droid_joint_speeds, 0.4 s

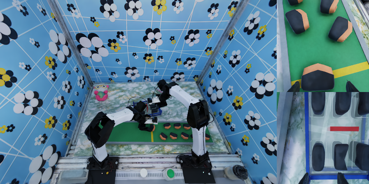R joints 24 122 106 -68 -18 -78, 383 -84 110, -2 33 -94, 98 19 4, 39. L joints -40 102 63 -29 38 56, 219 -21 78, -20 -65 -73, -97 26 4, 65. Camera -112 64 893, 63 0 -77, -1 -100 -1

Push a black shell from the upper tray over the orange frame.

[0.00, 0.00, 0.00, 0.00, -0.01, 0.00, 0.59, 0.00, 0.01, 0.00, 0.01, 0.01, 0.00, 0.28]
